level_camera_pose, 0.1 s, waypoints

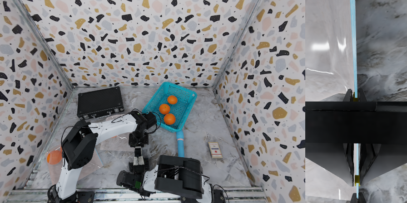R -58 771 269, -6 32 94, 100 -1 7, 1. L -59 755 297, 0 99 -12, 100 1 5, 5. Camera 792, 2 77 64, 100 -2 0
R486693317494532594600499507001 L485689324500599488600501505005

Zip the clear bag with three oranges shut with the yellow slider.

R486693317494532595600499507000 L486689321499599485600501506000
